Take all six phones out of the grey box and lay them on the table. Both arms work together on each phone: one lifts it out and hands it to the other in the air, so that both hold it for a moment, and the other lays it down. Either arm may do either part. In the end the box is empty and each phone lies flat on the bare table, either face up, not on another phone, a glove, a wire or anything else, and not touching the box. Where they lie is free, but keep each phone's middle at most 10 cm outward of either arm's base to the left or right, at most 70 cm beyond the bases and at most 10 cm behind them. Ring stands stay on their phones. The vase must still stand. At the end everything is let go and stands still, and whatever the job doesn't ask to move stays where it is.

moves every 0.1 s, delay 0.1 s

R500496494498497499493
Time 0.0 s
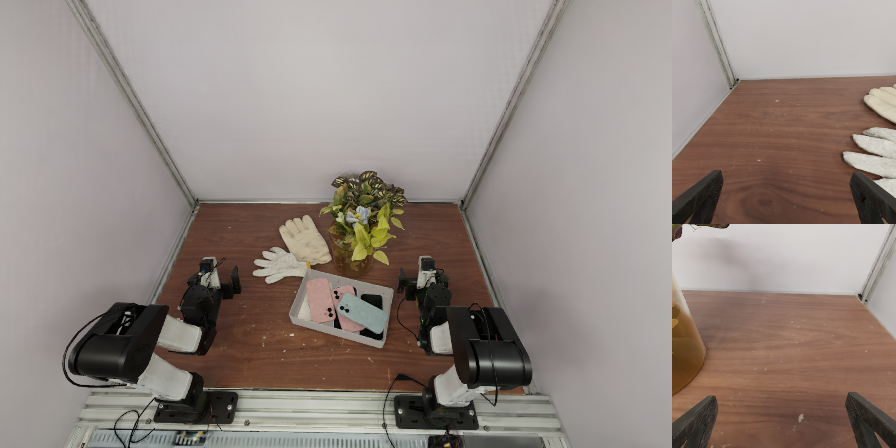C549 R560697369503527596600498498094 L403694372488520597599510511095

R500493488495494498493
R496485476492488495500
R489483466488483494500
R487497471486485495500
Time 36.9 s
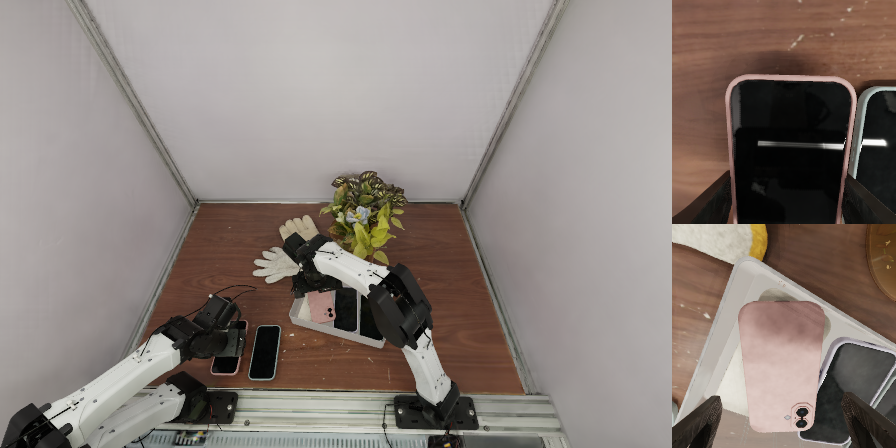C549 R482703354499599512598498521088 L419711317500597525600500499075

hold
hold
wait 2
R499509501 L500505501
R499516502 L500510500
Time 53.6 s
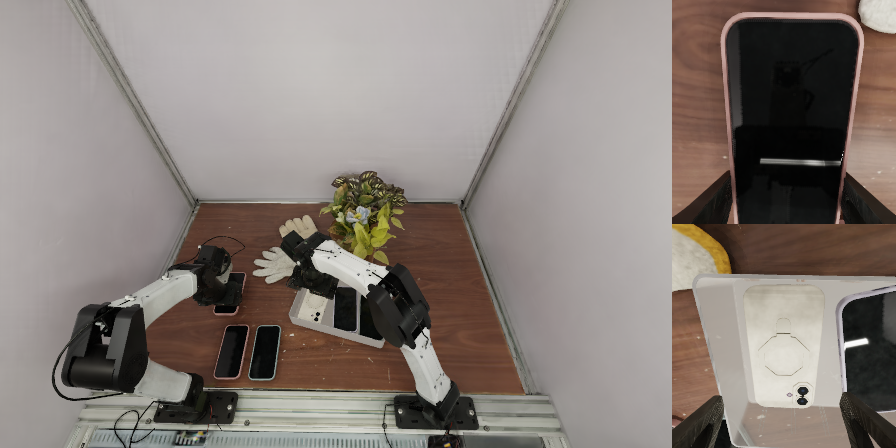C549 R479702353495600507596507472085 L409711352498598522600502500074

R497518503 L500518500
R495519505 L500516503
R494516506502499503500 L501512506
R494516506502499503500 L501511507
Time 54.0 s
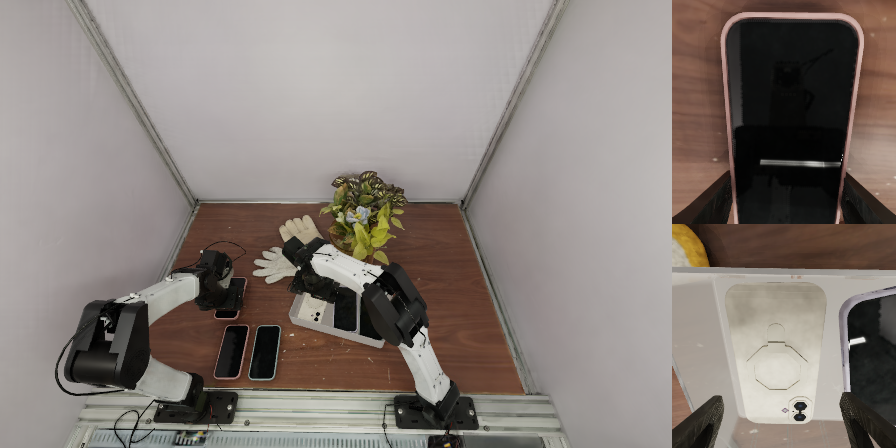C549 R479708352496600506596506472085 L409716351498598521600502500074

R495512506502499503500 L501509505
R494510506502499503500 L500506504
R494508505502499503500 L500504504
R494508505502499503500 L500504504
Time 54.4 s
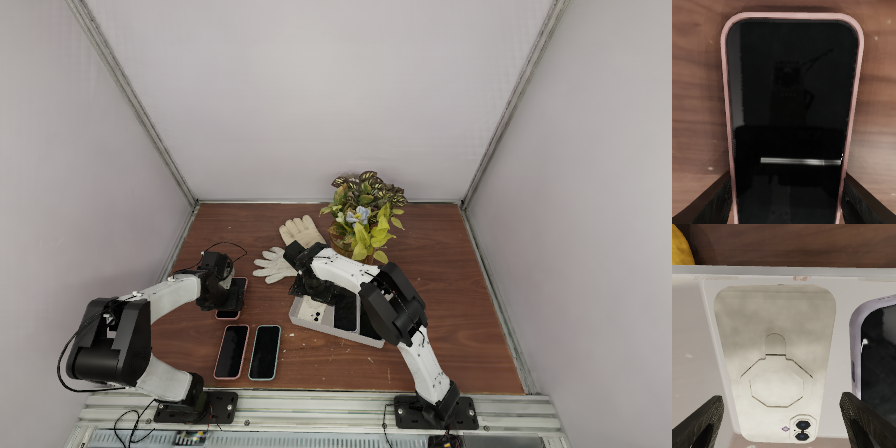C549 R479712352496600506596506472085 L409717351498598521600502500074

R495509504 L500504503
R495506504 L500504503
R495506504 L500504502
R495506504 L500502501
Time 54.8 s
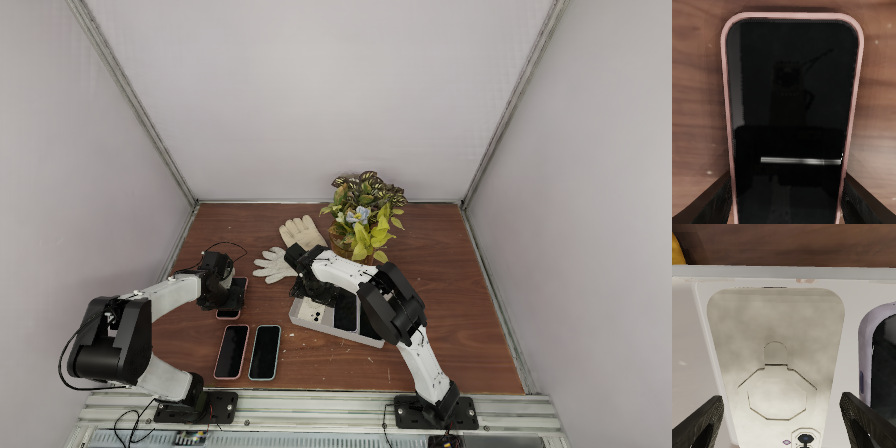C549 R479715353495600507596507472085 L409718352498598522600502500074

R496506504
R496505504
R496502504
R495501504
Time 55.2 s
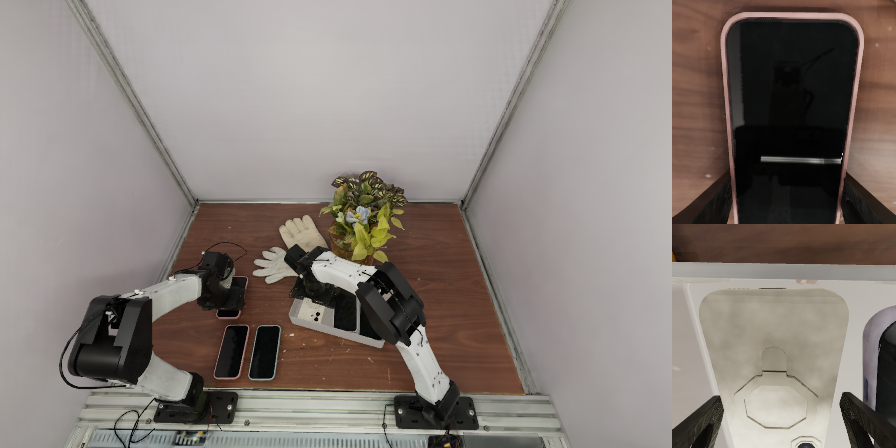C549 R479716352495600507596506472085 L409718352498598522600502500074

R495500504
R495500504
R495500504
R495500504
R495500504
R495500503
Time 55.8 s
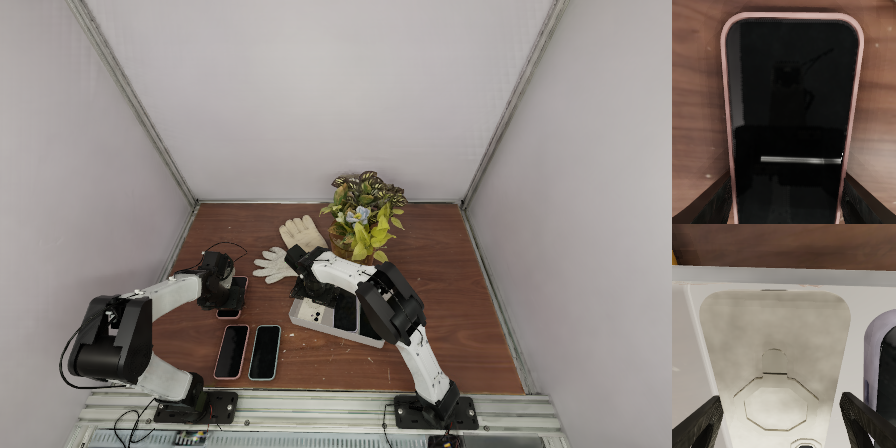C549 R479717353495600507596507473085 L409718352498598522600502500074

R496500503
R497499502
R498500501
R498500500
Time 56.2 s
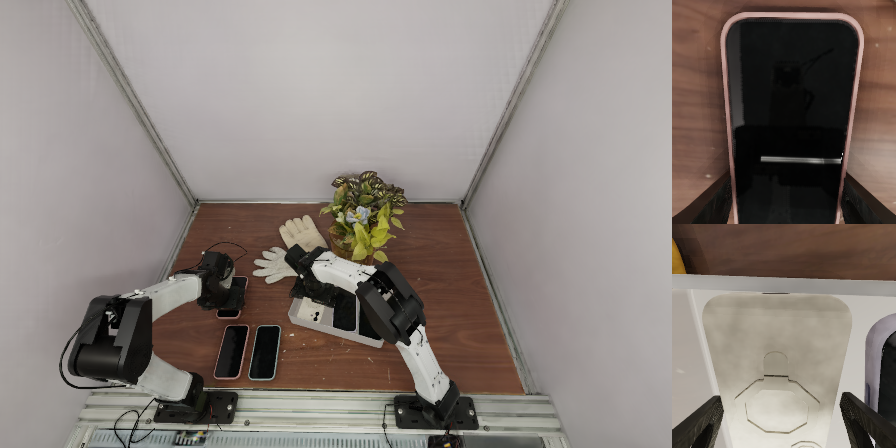C549 R479717353494600508596507473085 L409718352498598522600502500074

R498500501
R498499501
R498500501
R498499501
R498499501
R498499501
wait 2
R498500501499500497495 L500501500500500500514
R498501501499500494495 L500501500500500500514
R499501501499500495500 L500501500500500500512
R504501497498500495500 L500500499
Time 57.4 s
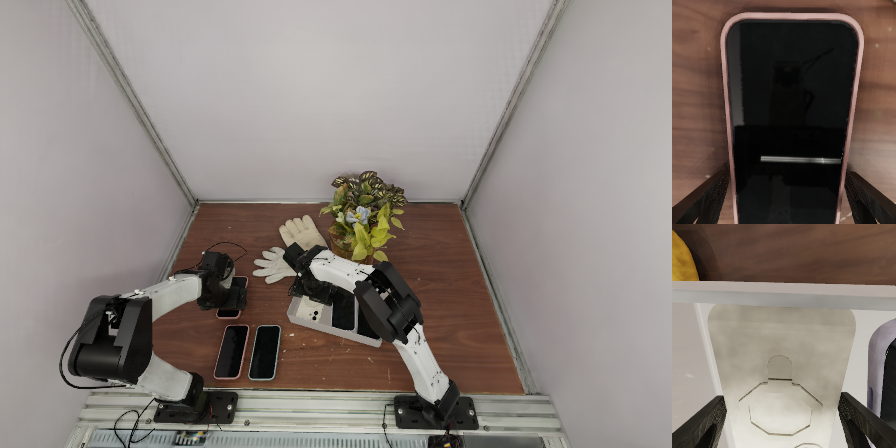C549 R477717355494600508596508473081 L409718352498597522600502500087

R508501494498500495460
R508501493498500495460
R508501493498500494460
R508501493498500495460
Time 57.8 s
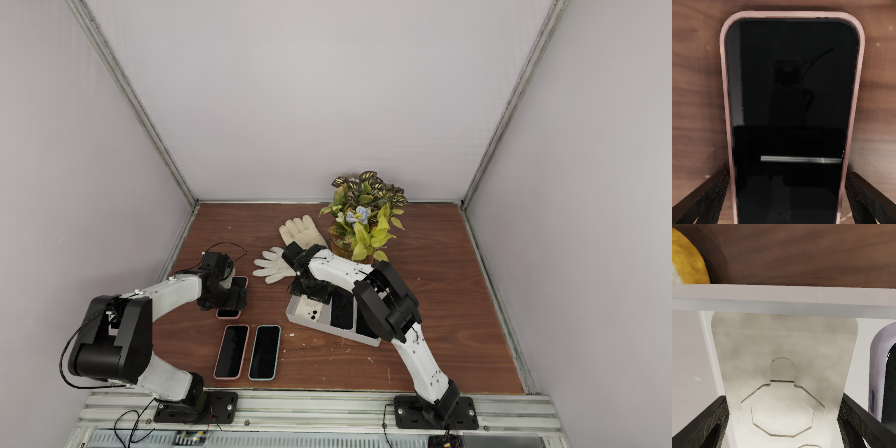C549 R476717356494599508596508473076 L409718352498598522600502500087

R508501493498500495460
R510492493498500496490 L500491500
R510482494499500496490 L500482500
R510463494499500496490 L501467500500500496500
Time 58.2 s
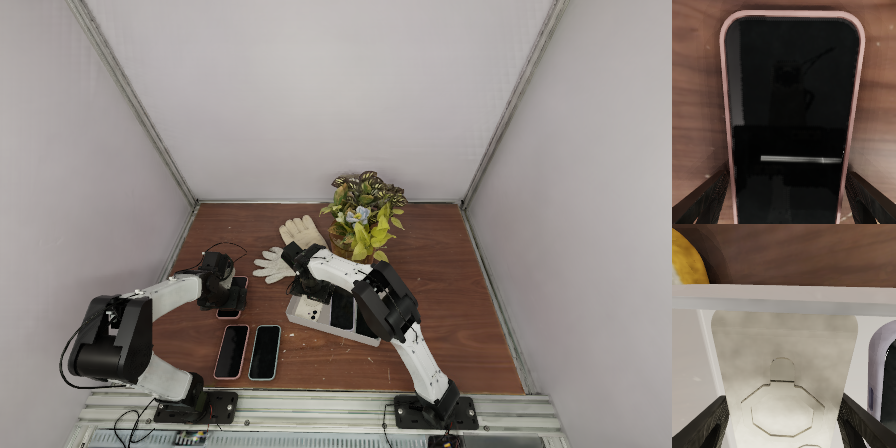C549 R477716355496600508596506472076 L409718351498598521600502500087

R510445495 L501452503501501492500
R502433495502499504490 L507449503501502485508
R497429492503499510490 L513455497499503480508
R498440483505499517490 L525465490496505476500
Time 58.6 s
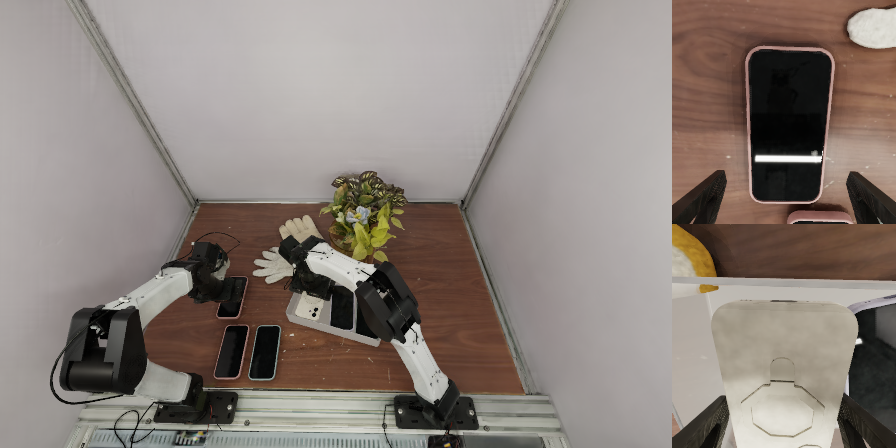C549 R478708354499600506596502472076 L409706354505597524600495500092

R497450478506499525490 L534468487495506473500
R498461474507499529490 L542467487497505473500
R494466477508499532490 L546465489498504473500
R487469489509499529490 L539469491499503478500
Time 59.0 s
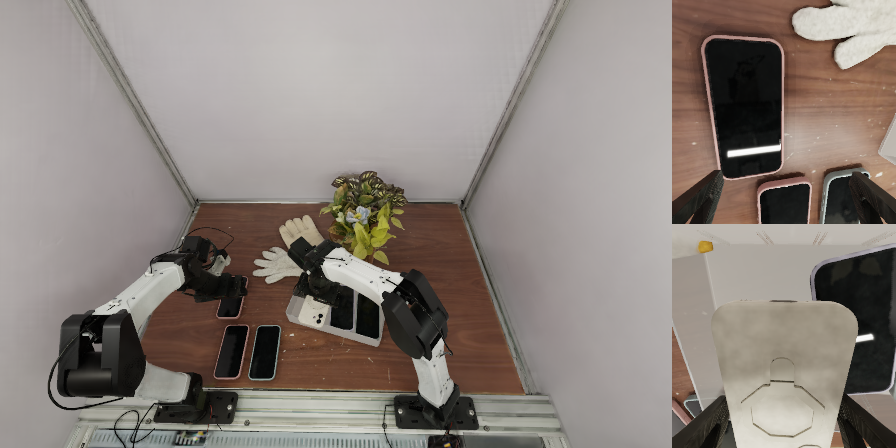C549 R483700343484599507595517473076 L418699350530594518595470498094

R485466493510499530490 L540469493499502478500
R486463493511499532490 L544468493499502477500
R488465494510499529490 L538470494500502480500
R489460495510498530490 L540467494500502479500
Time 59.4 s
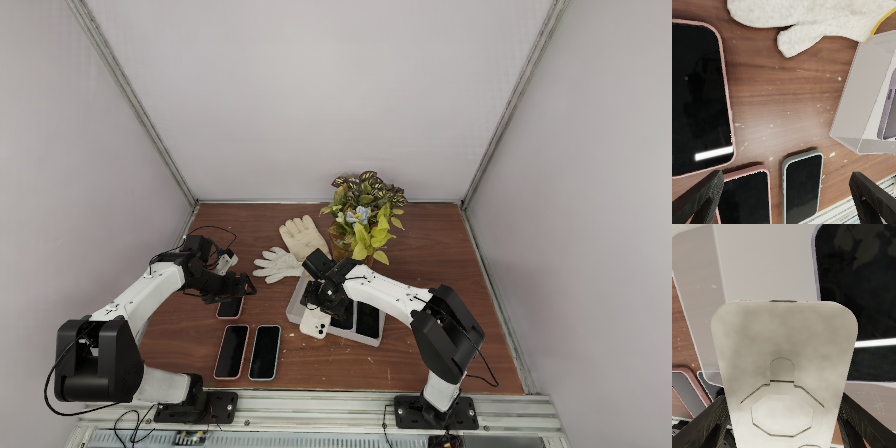C549 R484698337469595511591532473076 L427694348545588514589455497094

R487456500511499533490 L541464495500501477500
R489460501510499529490 L537467496500501480500
R489457499510498530490 L539466495501501479500
R487455500511497533490 L541464495501501477500
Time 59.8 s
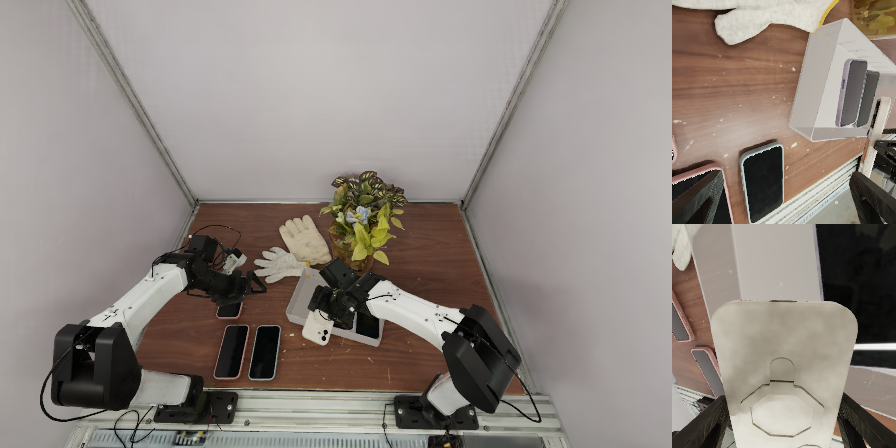C549 R485695333453587515583549474076 L437688345559580511581441497094

R488458500511497530490 L536468496501501479500
R487455499511497531490 L538469495500501478500
R484451498513497533490 L540469494499502477500
R485453499512497530490 L536471494500502479500
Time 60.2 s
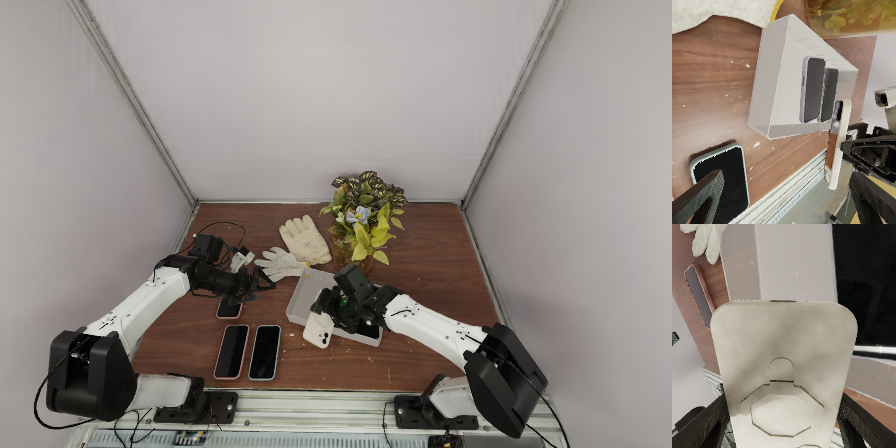C549 R486692330439577518573564475076 L447682344572569510569428498094

R486450499513497533490 L537469494500502477500
R485445501514497536490 L538468495500502475500
R487443500515496539490 L541468494500503472500
R487439501516496540490 L541466495500503470500
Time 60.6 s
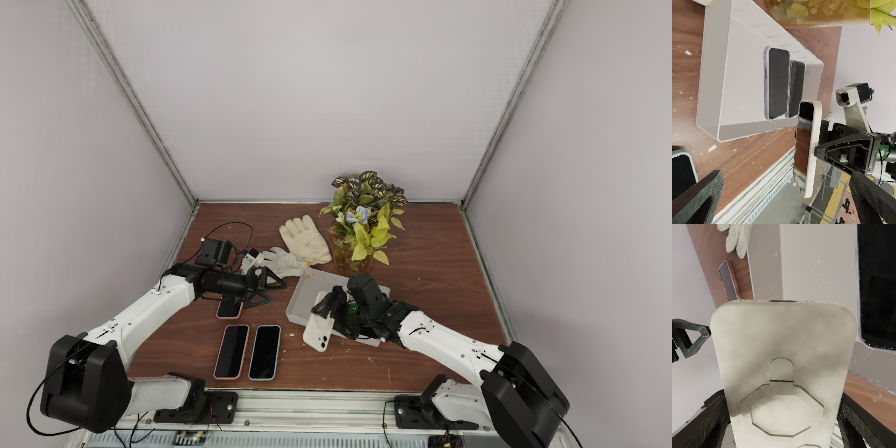C549 R486690327426563522559577476076 L458678341583555507555417500094

R485435504518495542490 L537466497501503469500
R486433505520495542490 L535465498502503468500
R488433504521495543490 L531466500504503468500
R489433503521495543490 L528466500505504467500
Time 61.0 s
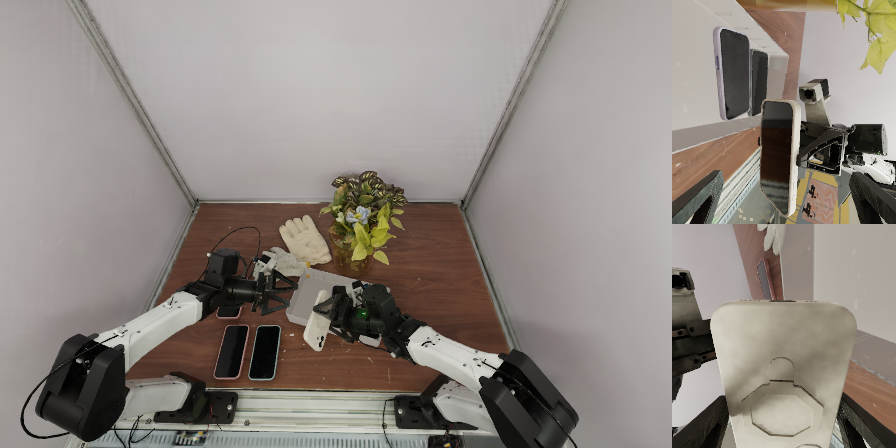C549 R485687327412541526536591479076 L468676338594533505533406506094

R491436502521495539490 L524467502506504471500
R494434500522496536490 L521467500507504474500
R497434499522496530490 L519467498509504480500
R499437497521496524490 L517467497510503486500
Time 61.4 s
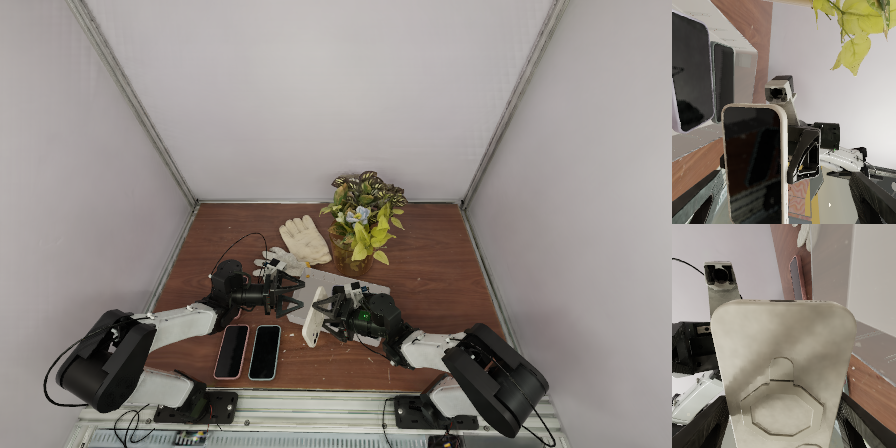C549 R482684329406517528512598482076 L475675338599511504510401510094

R501442496520496519490 L515470498510502490500
R502453495517497514490 L515478500508501494500
R503461495515497511490 L515484503506500496500
R503464495514498510490 L515486505505499497500
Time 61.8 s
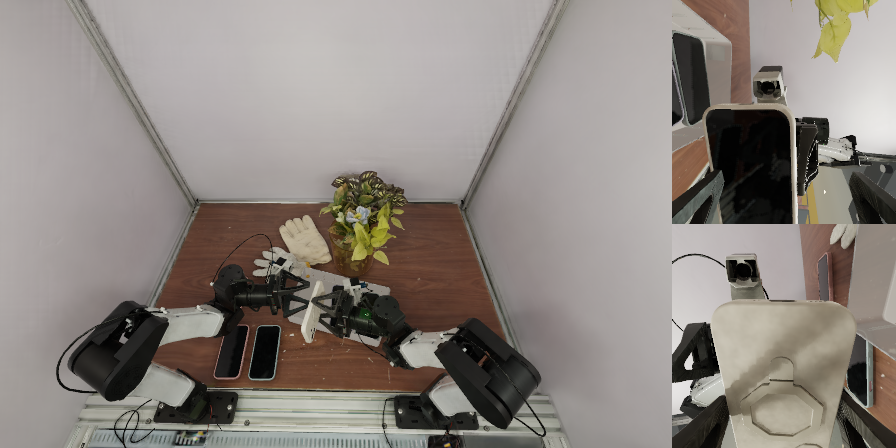C549 R482678329404509528505599487076 L479671336600505501505400506094

R503466496513498510490 L514486506505499497500
R502470496512499509490 L512487506505499497500
R501478498509499506490 L511489506505499497500
R501486499506500504490 L510491506505499496500
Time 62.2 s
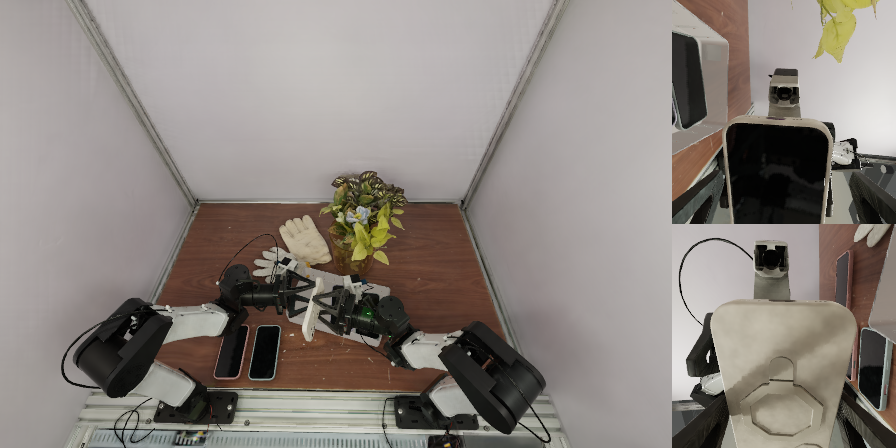C549 R482672328404500527499600496076 L483671336600505501505400506094

R501492500503500502490 L510492505505499496500
R500497501 L508490505506499496500
L506488504505499497500
L505488503505500497500
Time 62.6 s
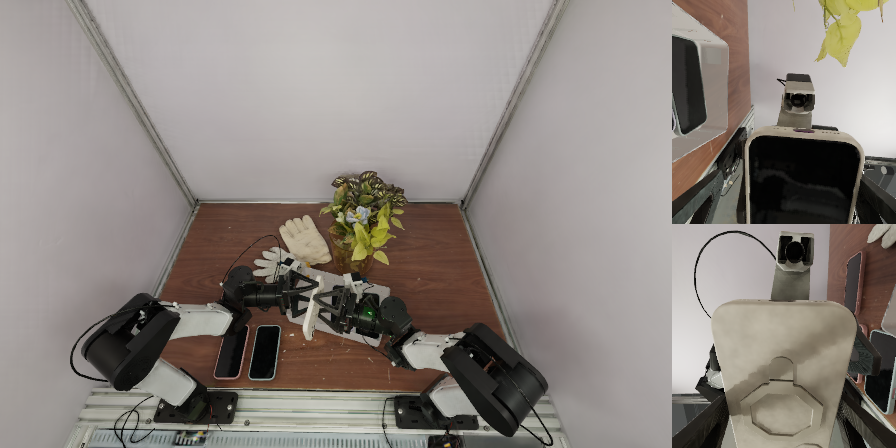C549 R483670328404498526497600498076 L484672337600504502504400505094

L504488503505500497500
L504489503504500497500
L504489503504500497500
L503490503504500498500
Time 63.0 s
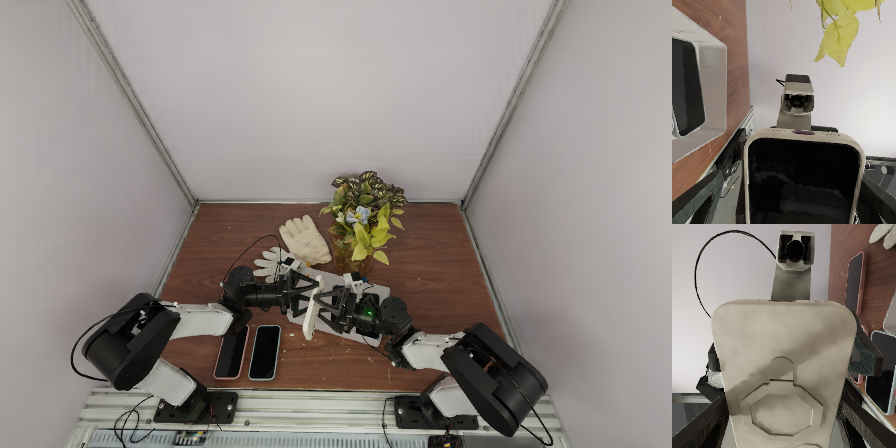C549 R483670328404497526497600499076 L485671337600503502503400504094

L502492502503500498500
L501495501
L500498500
hold
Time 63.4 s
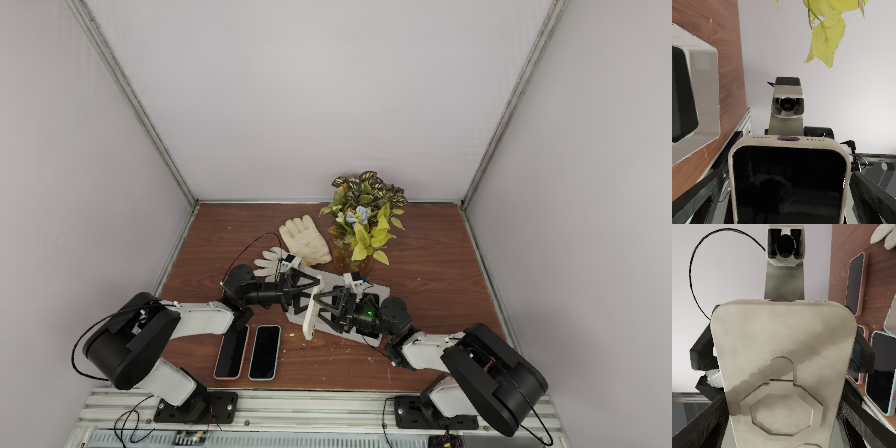C549 R483670328404497526497600499076 L485669337600502502501400502094

hold
hold
hold
L500501500500500501460
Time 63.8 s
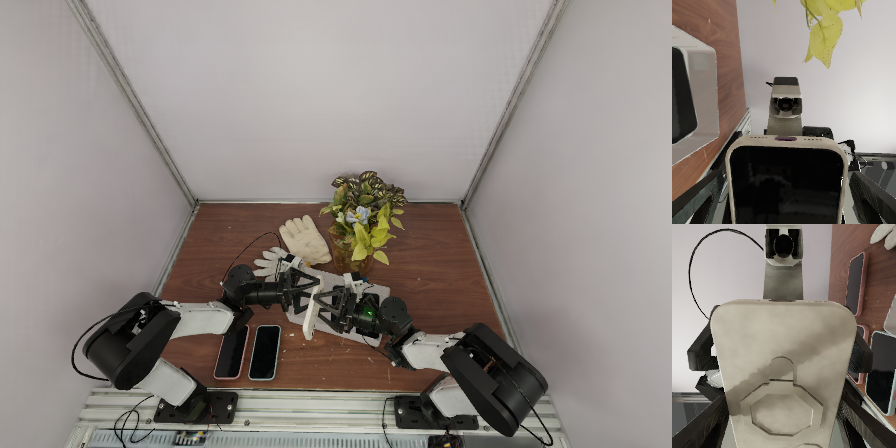C549 R483670328404497526497600499076 L485669337600501502501400501094

L500501500500500501460
L500500500500500500460
L500500499500500500460
L500500499500500500460
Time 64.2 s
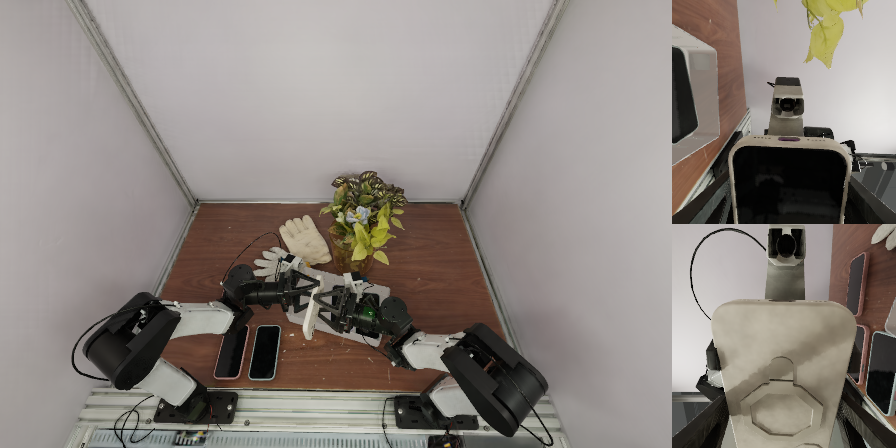C549 R483669328404497526497600500076 L485669338600502503501400502076

hold
hold
R500501501500500500519
R500501501500500500519
R505502499500500500518 L493500499
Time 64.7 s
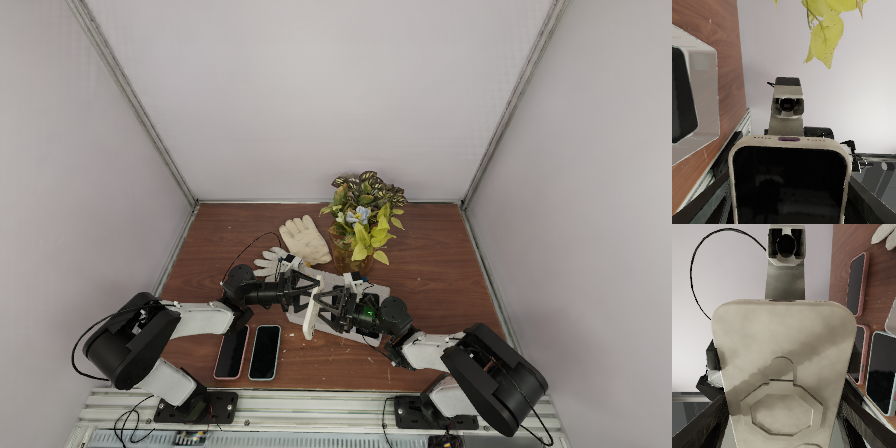C549 R482668329404496526496600501093 L485669337600502502502400502076

R511506496 L485499499
R518511494498500494500 L473500500501500504490
R522514492498500490500 L463501500501500507490
R520520491497500483500 L460503501502500514490
